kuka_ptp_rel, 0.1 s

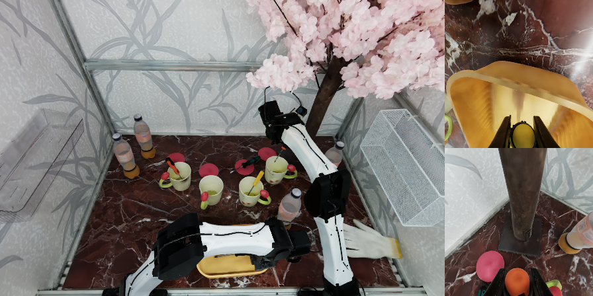R joints 20 133 136 -67 45 59, 534 -235 216, 53 -56 -64, -74 -67 -4, 25. L joints -77 122 99 -69 -20 0, 141 -73 69, 31 12 -94, -93 -19 -33, 25. Camera -142 51 886, 67 -1 -74, 1 -100 2

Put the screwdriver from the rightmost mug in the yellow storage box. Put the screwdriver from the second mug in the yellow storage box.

R: GRIP(0.0)
L: PTP_REL {A1 0.02, A2 -0.04, A3 -0.18, A4 0.19, A5 0.03, A6 0.13}
L: GRIP(0.0)
